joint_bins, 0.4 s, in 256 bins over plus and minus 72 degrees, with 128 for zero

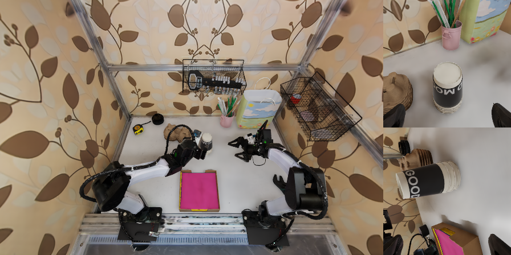R joints 1 84 50 -24 -48 41, 321 -176 136, 34 75 -57, -25 -51 -82, 90. L joints -49 80 44 13 -18 -6, 320 20 195, 81 -46 -38, -49 -87 0, 90. Camera -174 37 899, 65 3 -76, 4 -100 -1

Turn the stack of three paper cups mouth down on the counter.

done
